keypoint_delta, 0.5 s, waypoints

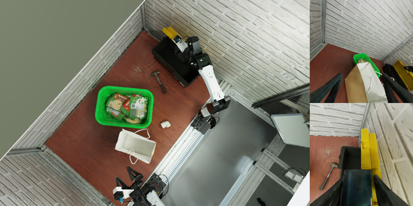R 151 1137 537, -38 69 61, 70 -21 68, 60. L -156 1051 -174, -60 21 77, 63 -47 62, 88. Camera 1443, 0 98 17, 100 0 0

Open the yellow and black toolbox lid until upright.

R524488521489485507493506493 L500500500
